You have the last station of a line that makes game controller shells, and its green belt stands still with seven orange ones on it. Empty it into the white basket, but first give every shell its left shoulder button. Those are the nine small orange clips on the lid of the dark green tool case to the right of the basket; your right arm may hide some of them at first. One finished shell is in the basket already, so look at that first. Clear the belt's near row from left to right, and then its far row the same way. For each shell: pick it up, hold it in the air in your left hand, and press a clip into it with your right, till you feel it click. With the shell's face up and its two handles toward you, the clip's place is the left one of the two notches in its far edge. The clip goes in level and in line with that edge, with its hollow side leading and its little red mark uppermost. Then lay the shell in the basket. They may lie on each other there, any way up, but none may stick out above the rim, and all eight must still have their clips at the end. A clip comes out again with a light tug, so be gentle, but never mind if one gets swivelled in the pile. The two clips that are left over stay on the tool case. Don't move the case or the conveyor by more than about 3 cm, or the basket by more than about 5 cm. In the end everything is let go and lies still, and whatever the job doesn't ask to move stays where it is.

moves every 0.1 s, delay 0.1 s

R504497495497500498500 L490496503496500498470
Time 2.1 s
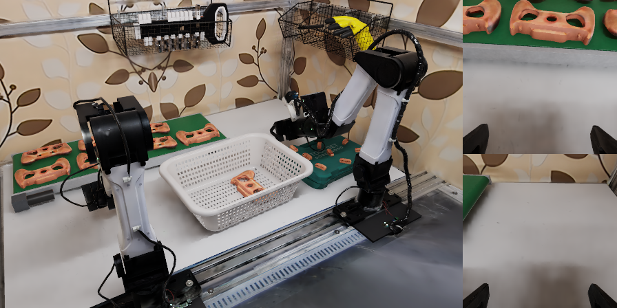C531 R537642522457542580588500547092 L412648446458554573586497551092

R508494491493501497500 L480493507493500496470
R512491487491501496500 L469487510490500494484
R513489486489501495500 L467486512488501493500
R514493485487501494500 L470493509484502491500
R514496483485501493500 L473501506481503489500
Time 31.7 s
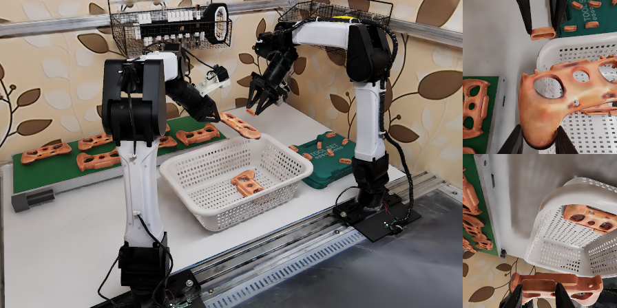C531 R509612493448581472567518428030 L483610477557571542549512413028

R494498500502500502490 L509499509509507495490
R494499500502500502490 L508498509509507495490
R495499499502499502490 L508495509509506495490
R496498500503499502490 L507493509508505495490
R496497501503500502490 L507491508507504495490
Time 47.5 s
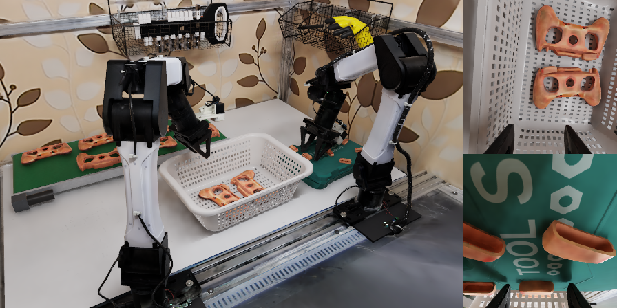C531 R552644482467592479551499414052 L473625456532594511566486426044

L457481507499479504505
L458486507499480503500
L456493509499480503506
L455499510498479503505
L457503512498480503500
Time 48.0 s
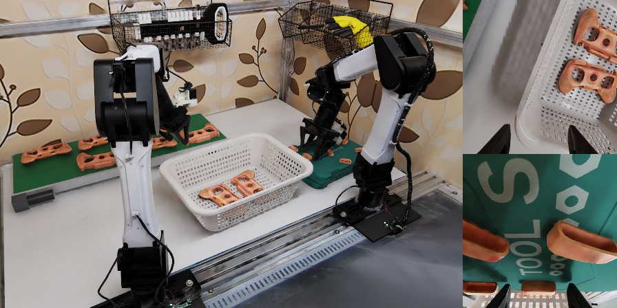C531 R551644482467592480551499414052 L457618460526595519582489444052

L456506513498480503505
L455507514498480503505
L456507514499480504500
L455507516500480504500
L454508516501479504500
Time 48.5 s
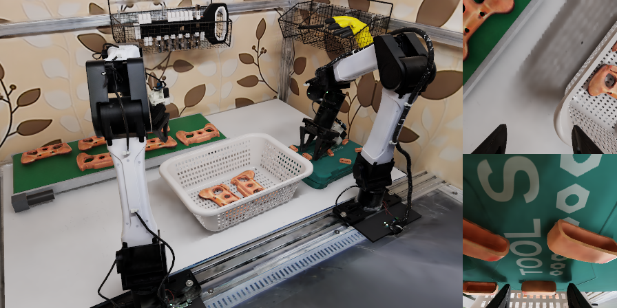C531 R551644482467592480551499414052 L441620464519596522593490465058

L455508518501480504500
L453508519501479504500
L452509519501479504500
L454508518502479504500
L453509517502479504500
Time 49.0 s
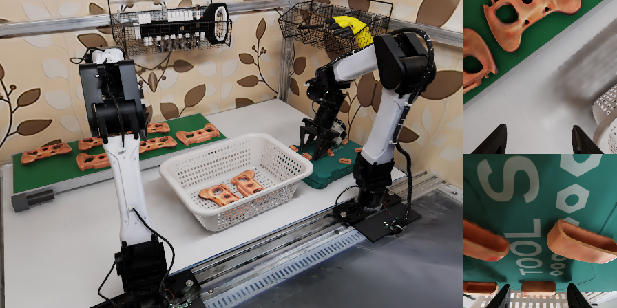C531 R551644482467592480551499414052 L425623470510596525599493488058

L452508518502479505500
L453508518502479505500
L452509517501479505500
L455510515501480504500
L459509513501481504500
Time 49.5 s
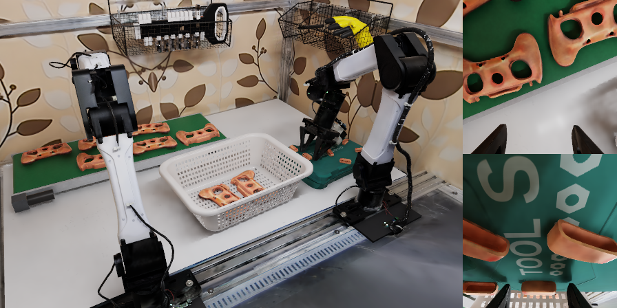C531 R551644482467592480551499414052 L410627476501596528599496511058

L465509509500484503500
L472510507500486503500
L478511505500489502500
L483513503499491502500
L484512504500492502500
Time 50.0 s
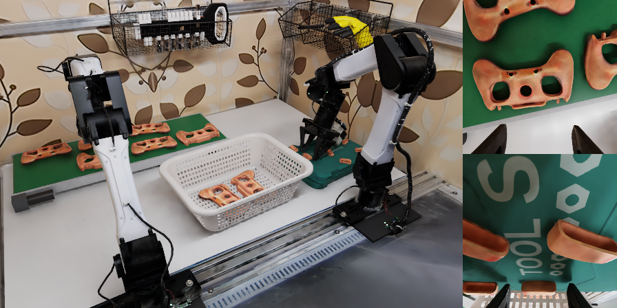C531 R551644482467592480551499414052 L401630479495596527597498525058

L483511505501492503500
L483509506501493503500
L483509505501493503500
L483511505501493503500
L485509504501494503500
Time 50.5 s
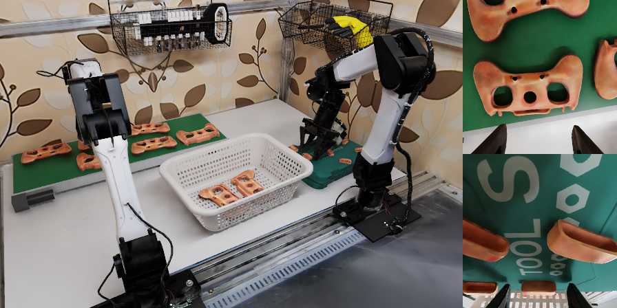C531 R551644482467592480551499414052 L399633480494596526595498530058

L487506503501495503500
L489506502500496502500
L490506501500496502500
L490506501500496502500
L490505501500496502500
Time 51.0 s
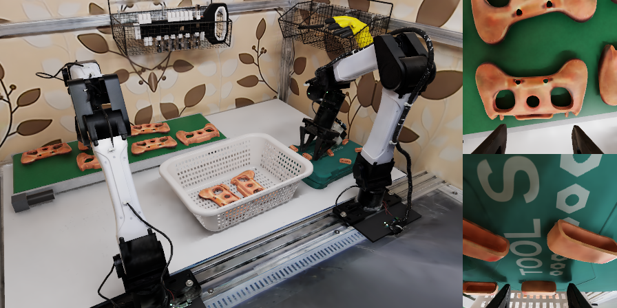C531 R551644482467592480551499414052 L398634481493596527595498532058

L491505500500497502500
L494504500
L497501500
hold
hold
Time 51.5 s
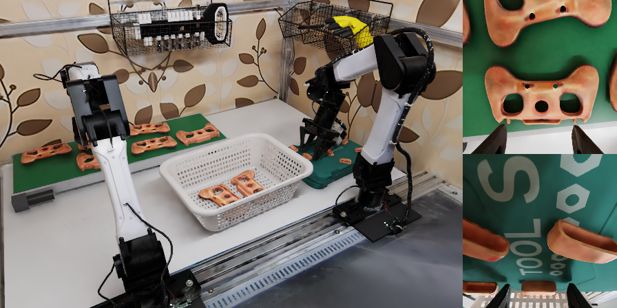C531 R551644482467592480551499414052 L395634481490596527594500535058

hold
hold
hold
hold
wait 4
R500500500500500500460 L500508503
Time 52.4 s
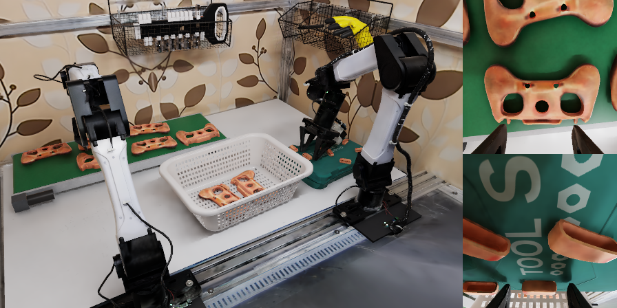C531 R551644482467592480551499414052 L395635481490596527594500535058

R500500500500500500460 L500515506
R500500500500500500467 L500518507500499500500
R500500500500500500471 L499519507
R500500500500500500471 L499517506
R500500500500500500471 L498514505
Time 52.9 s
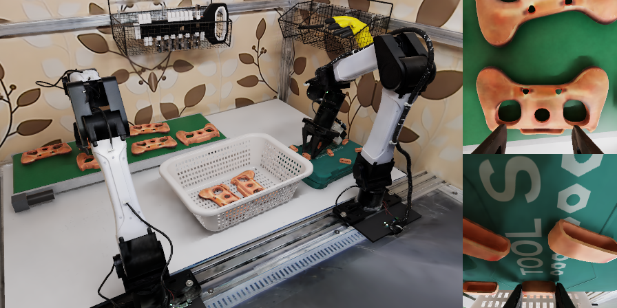C531 R551644482467592480551499414030 L395640481490596526593500536058

L498509505
L498509505
L499509505
L499511503
L500512503
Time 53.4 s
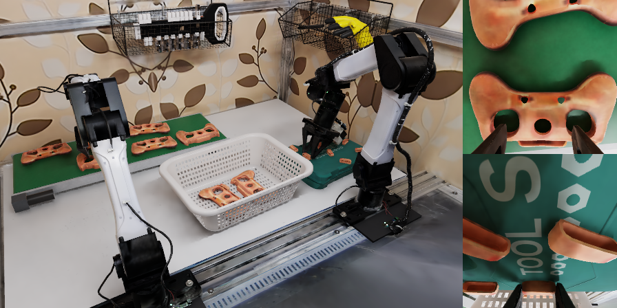C531 R551644482467592480551499414030 L395643482490596527593500536058

L499511503
L499508503
L500506503
L500504502
L500503502
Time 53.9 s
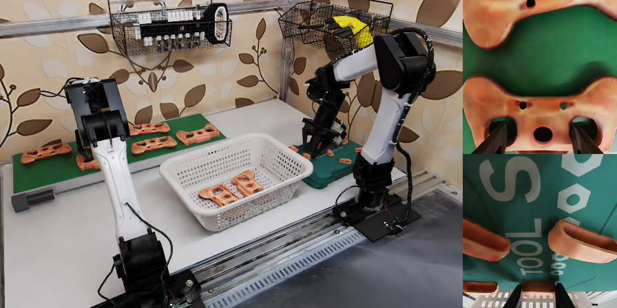C531 R551644482467592480551499414030 L395645483490596527593500536058

L500503502
L500503502
L500503501
L501502501
hold
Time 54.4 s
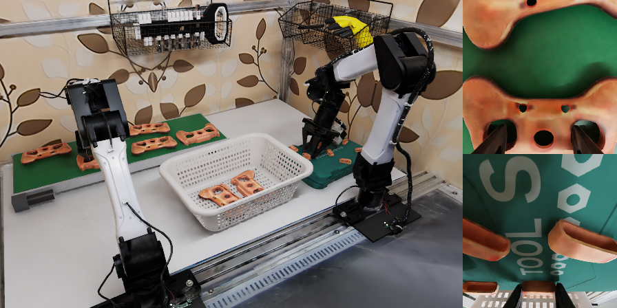C531 R551644482467592480551499414030 L394646483490596526593500537058

hold
hold
hold
hold
hold
L500499500500499500460
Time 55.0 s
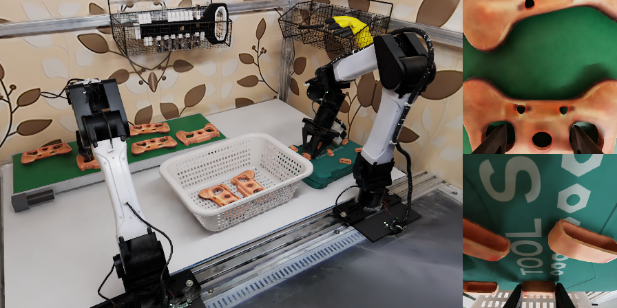C531 R551644482467592480551499414030 L395646483490596526593500536058

L500499500500499500460
L500499500500500500460
L500499500500500500460
L500499500500500500460
L500484498
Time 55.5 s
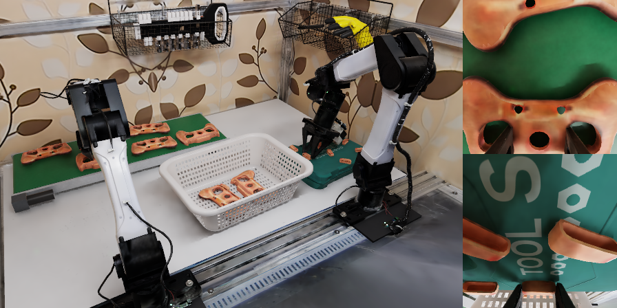C531 R551644482467592480551499414030 L395646483490596526593500537043

L501470496
L500456489499504501490
L498447483498508503490
L494457468495513504490
L492464457493517504490
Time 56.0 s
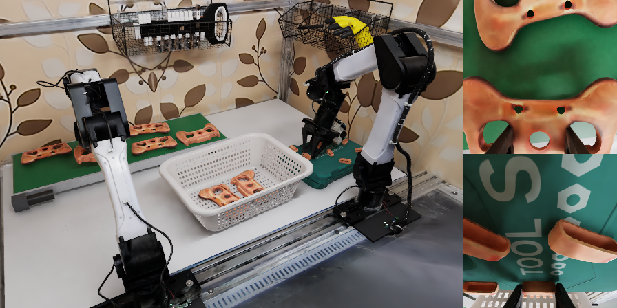C531 R551644482467592480551499414030 L395639482490596525594501533043

L489470456494516504490
L485476453494518505490
L485481453494520505490
L489485458495519504490
L487485459496520504490
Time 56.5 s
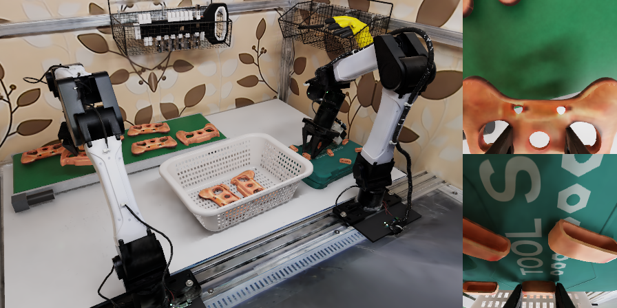C531 R551644482467592480551499414030 L391635466491598517599506514043

L486486458497521504490
L488485462498520504490
L486486461498521504490
L485486462499522504490
L487487465499521503490
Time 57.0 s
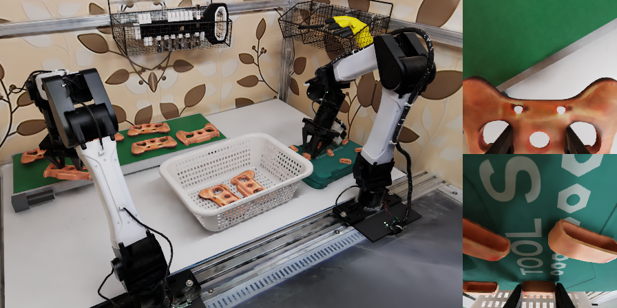C531 R551644482467592480551499414030 L386636451494599510599507492043

L486488463499521503490
L486489462499522502490
L489490464499521502490
L488491463499522501490
L489493461499523501490
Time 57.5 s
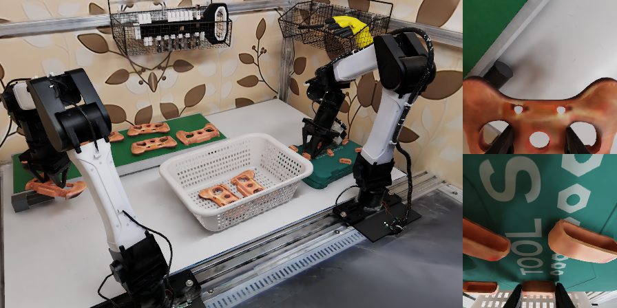C531 R551644482467592480551499414030 L380638436496600506595505470043

L490493464499521501490
L490497463499522500490
L489499463500523500490
L491499466500522500490
L492504469500521499490
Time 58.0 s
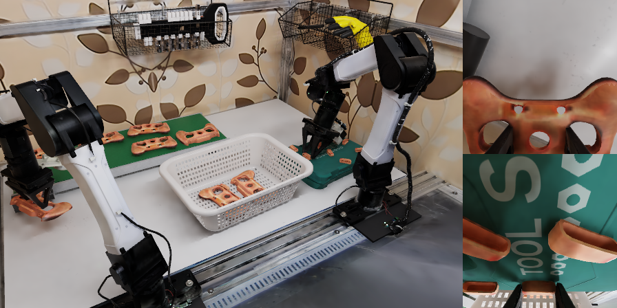C531 R551644482467592480551499414030 L375642422499600502586502449043

L494505476501520500490
L495507480501519500490
L497504485501515500490
L498504491502512500490
L499506494502510499490
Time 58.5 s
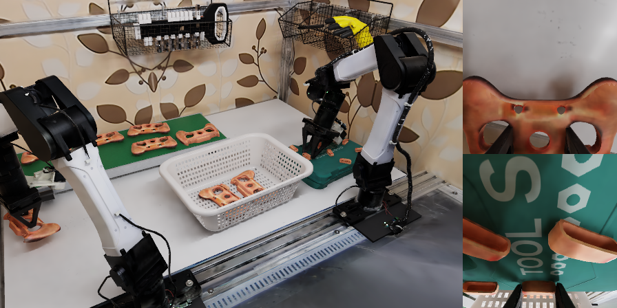C531 R551644482467592480551499414030 L372647413501600501574500433043

L502508495501509498490
L502508496501508498490
L503508496500506497490
L504509495500504496490
L504510495500503496490
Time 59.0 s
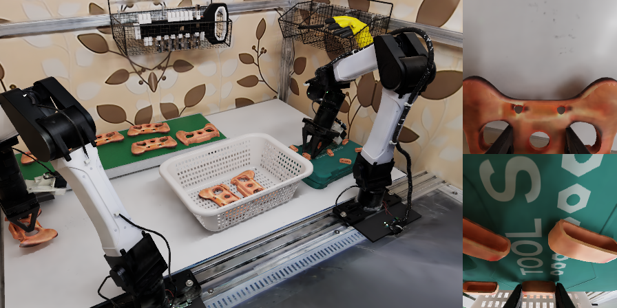C531 R551644482467592480551499414030 L371650413500600501568501427043

L504510495500502497490
L504509495500501497490
L504506496500501497490
L504504496500501497490
L504502496500501497490
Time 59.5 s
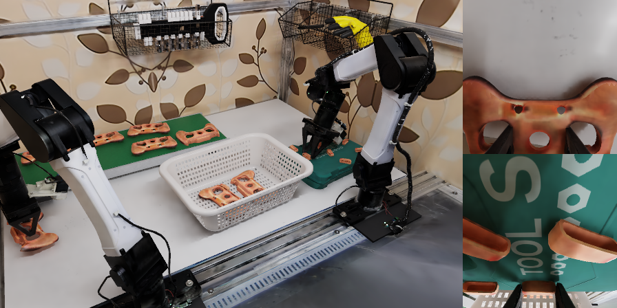C531 R551644482467592480551499414030 L371653413500600501567501425043

L505502495500501497490
L505502495500500497490
L505502495500500496490
L504501496500500497490
L504500497
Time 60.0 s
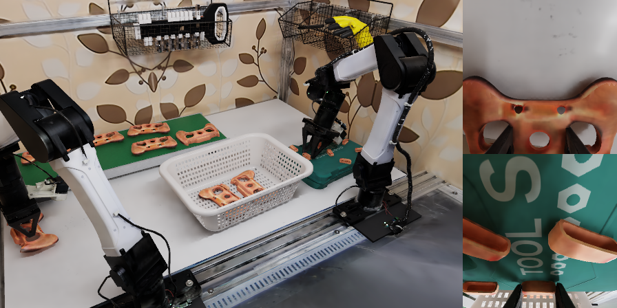C531 R551644482467592480551499414030 L371653412501600501566500425043

L505500498
L505500499
L504500500
L503500500
L502500500
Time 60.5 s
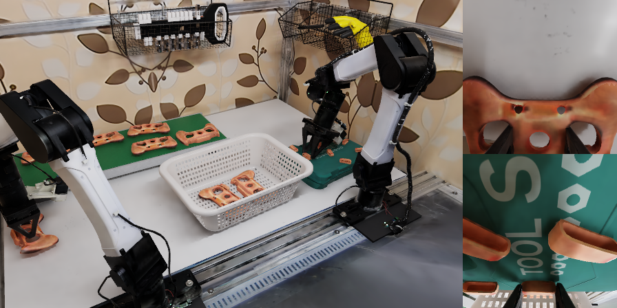C531 R551644482467592480551499414030 L372653412502600501566499425043

hold
hold
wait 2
L499500500500500500520
L500500501500500500520
L499500501500500500518
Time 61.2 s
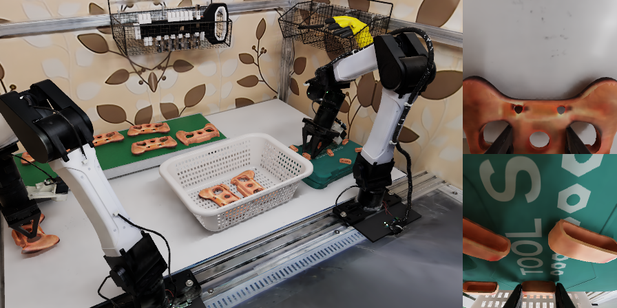C531 R551644482467592480551499414030 L372653412503600501566499425052

hold
hold
hold
L499491501502497502500
L498484501504494503500
L498482501507488505500
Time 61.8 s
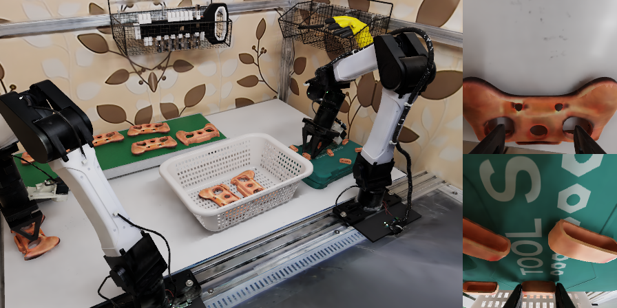C531 R551644482467592480551499414030 L372654412504600501566498425061

L498480501510482508500
L498478502512478511500
L495478505514476513500
L492479507515475514500
L490480508516474515500
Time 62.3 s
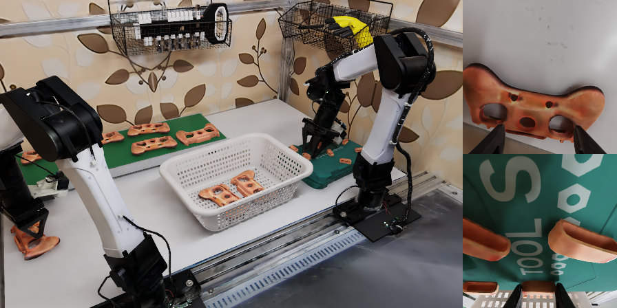C531 R551644482467592480551499414030 L375650410498600509580507441061

L490481508516473515500
L490480509516473515500
L489480509516473516500
L489480510517473516500
L490480510516473516500
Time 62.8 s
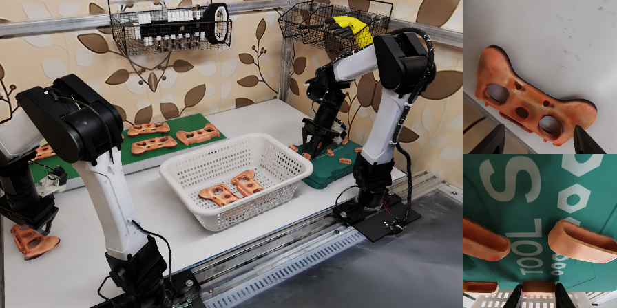C531 R551644482467592480551499414030 L378648409484597519593521469061

L490480509516473517500
L489480509516473518500
L489480508516473518500
L487479508516473518500
L487478508516472519500
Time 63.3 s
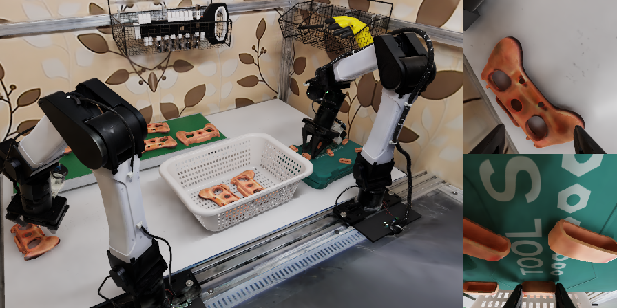C531 R551644482467592480551499414030 L381648409468592524595532501061

L487478507516472519500
L488478506516471519500
L487477505517471520500
L487477505517470520500
L487476504518470520495
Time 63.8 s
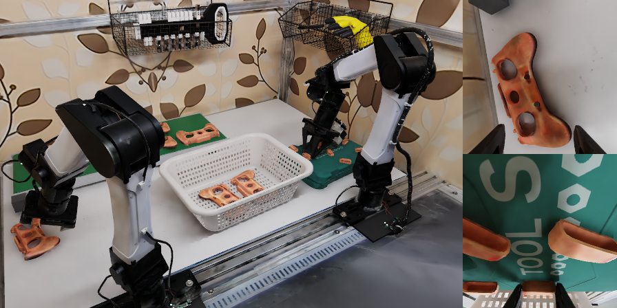C531 R551644482467592480551499414030 L385648410451585522586541531061

L487475504518470520495
L488475503519469520500
L489475502519469520500
L489475501519469521500
L490475500519468521500
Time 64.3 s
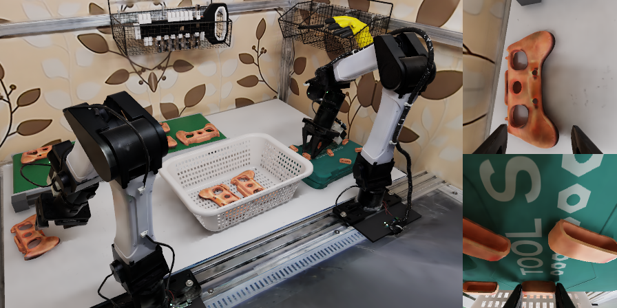C531 R551644482467592480551499414030 L387649411436576514567545559057

L491475499520468521500
L492478498519468520500
L494482496519468519500
L496484495518468518500
L496482495519468519500
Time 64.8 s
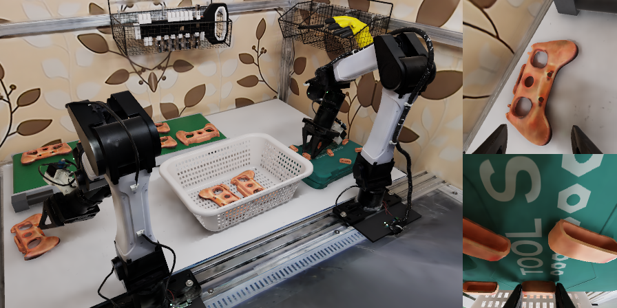C531 R551644482467592480551499414030 L388647411424564502539544581057

L496480495519469519500
L497479496519469520500
L498480496518469519500
L500483495517469519500
L501484493516470519500
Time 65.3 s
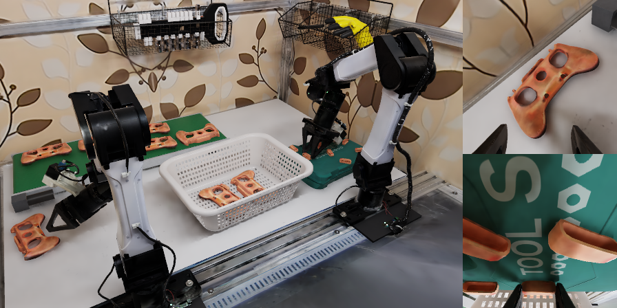C531 R551644482467592480551499414030 L390647412418556485505533594057

L502486491515471519500
L503486490514472519500
L503487490514473519500
L503488490513474519500
L501490489510479517500
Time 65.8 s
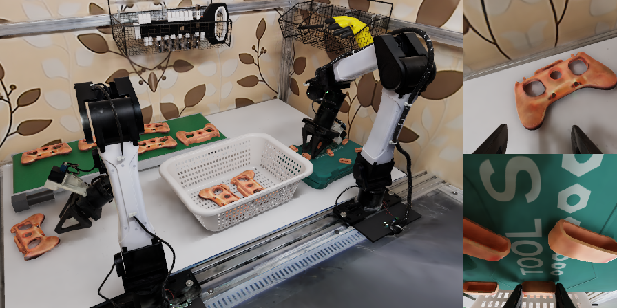C531 R551644482467592480551499414030 L392648412420550466469515594057

L498492490507485515500
L497492491505490513500
L495492494503493512500
L494490498501497510500
L494488500500499509500
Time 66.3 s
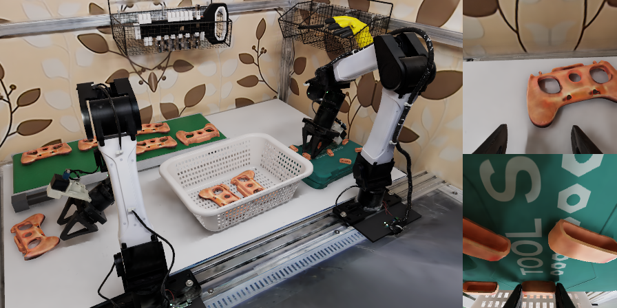C531 R551644482467592480551499414030 L393650409424547455451504587057

L494487501499501508500
L494487501498501508500
L494487501498501508500
L494487501498502507500
L495489501498502506500
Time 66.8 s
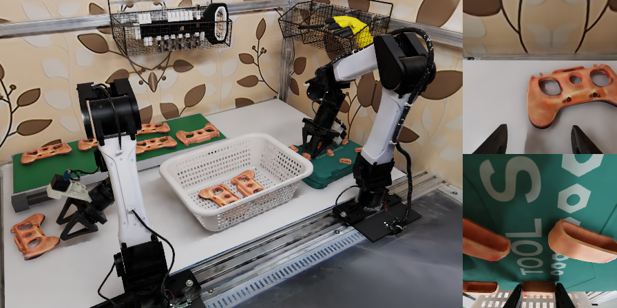C531 R551644482467592480551499414030 L393650409424546454450502586057

L497492500498502505500
L498494500499501503500
L499496500
hold
hold
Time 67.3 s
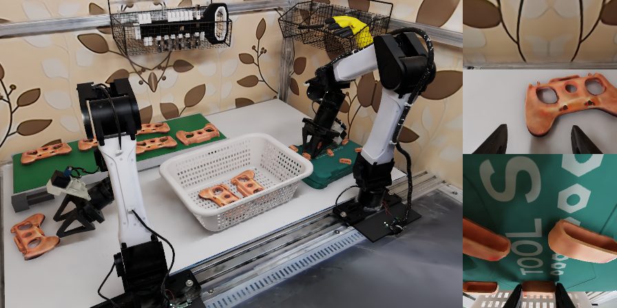C531 R551644482467592480551499414030 L391648409421541455451501587057

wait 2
L498508498
L495515497
L493520495501501500500
L494517496
L494517498
L493516501
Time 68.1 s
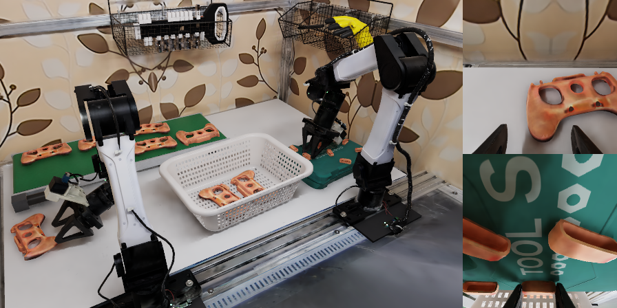C531 R551644482467592480551499414030 L390651407421541455451501587057

L493517499
L494517497
L495516497
L495515498
L495515498
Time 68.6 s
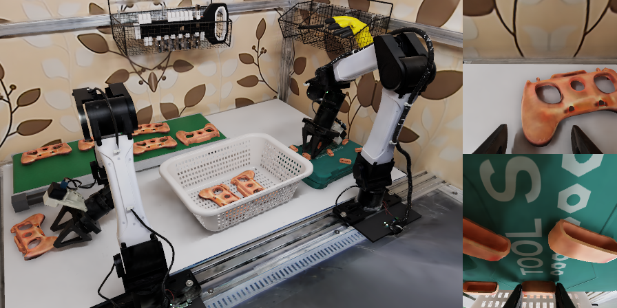C531 R551644482467592480551499414030 L389654407421542456451500587057

L496512498
L497510498
L498508498
L498507498
L499507497
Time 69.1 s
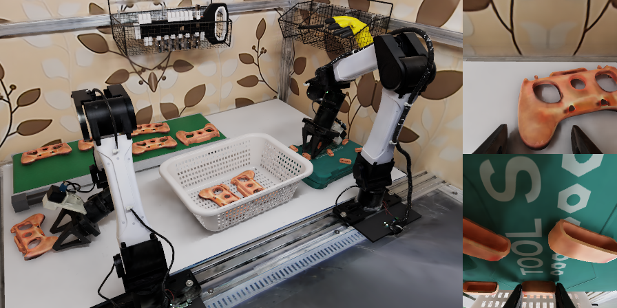C531 R551644482467592480551499414030 L388656407420542456452499588057

L499507497
L499506497
L499503499
hold
hold
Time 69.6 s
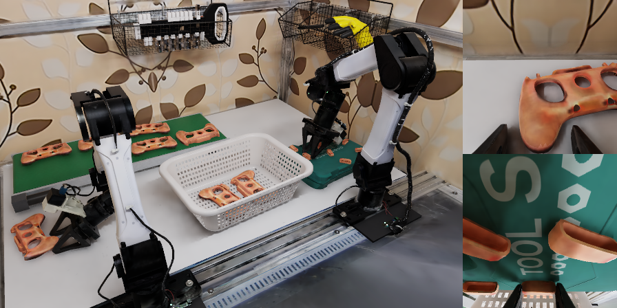C531 R551644482467592480551499414030 L388658406421541456452501587057

hold
hold
hold
R500497500 L500500500500500500484
R500495500 L500501500500500500484
R500492500 L500501500500500500485
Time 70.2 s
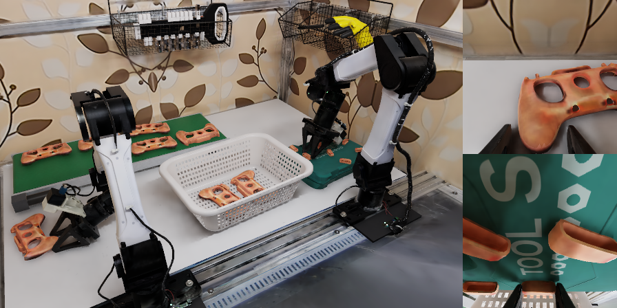C531 R551644483467592480551499414030 L387658406420541456452500588045

R500489499 L501501500500500500493
R500488499501500500490 L500501500500500500489
R500487498 L500501500500500500492
R499485499502500500490 L500501500500500500487
R498484500503501500490 L500501500500500500490
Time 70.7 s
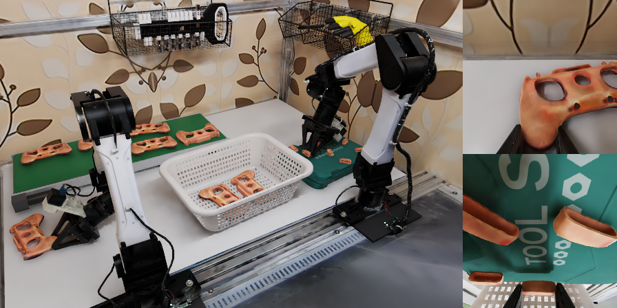C531 R551641483467592480551500414030 L387658406420541456452501588029

R496484501504501500490 L501501500500500499472
R495484502504501500490 L501501500500500499472
R494484504504501500490 L501486500500500499472
R493484505504502500490 L501471500
R496488503503502500490 L501470500
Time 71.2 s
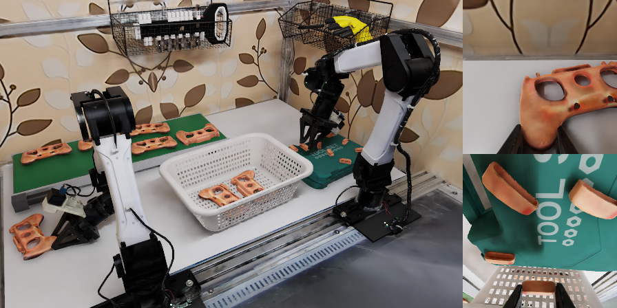C531 R549636484466593485551504414030 L388657406420541455452502588029

R495488503503502500490 L501459504500502497490
R495488504504502500490 L502455505499503493490
R495489504504501500490 L502461503499503493490
R493488506504501501490 L507464507498506487490
R492487507505502501490 L513469509495509481490
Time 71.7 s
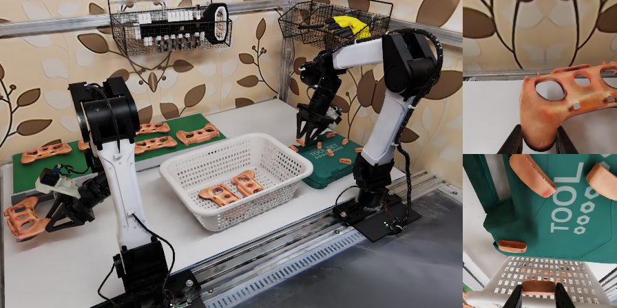C531 R546633486466593488551507414030 L387644408420543457454503589029

R490486509505501501490 L518470514494512476490
R489487509505501500490 L521468518494514475490
R489488511505502500490 L526471521494516474490
R488489511505502500490 L529475521493518474490
R488491511504502500490 L530478520494519474490
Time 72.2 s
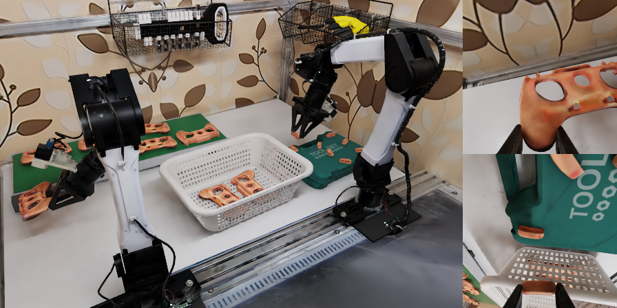C531 R542629488465594493551512415030 L391633414427558464469518593029

R487492511504501501490 L531478519495519475490
R487492512504501501490 L531478520496520476490
R486492513504501501490 L531477522497521477490
R485492513505501501490 L532478523498522477490
R485492512505501501490 L532478523499522478490
